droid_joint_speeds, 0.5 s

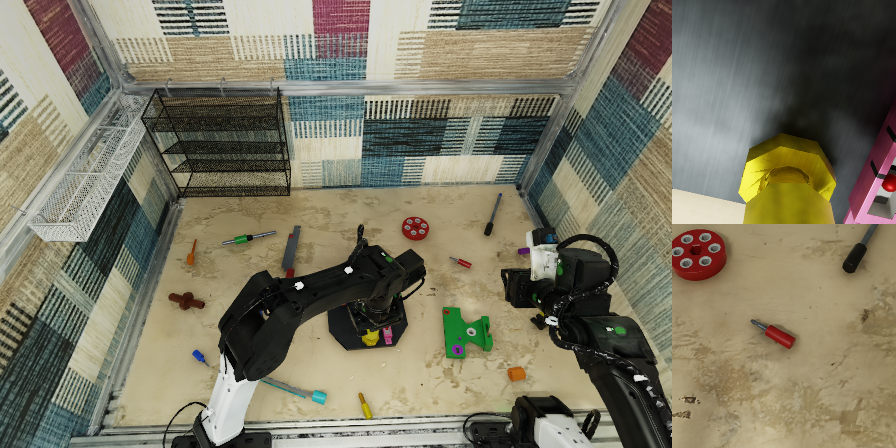R joints 0 40 45 -41 -1 0, 256 -308 232, 81 0 -58, -2 -100 -1, 53. L joints -56 116 95 -67 -2 -74, 226 -16 79, 3 1 -100, 31 -95 0, 51. Camera -147 70 872, 65 -2 -76, -4 -100 -1

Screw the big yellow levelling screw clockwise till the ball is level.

[0.00, 0.00, 0.01, 0.00, 0.00, 0.00, 0.42, 0.00, 0.02, -0.06, 0.08, 0.00, 0.00, 0.47]
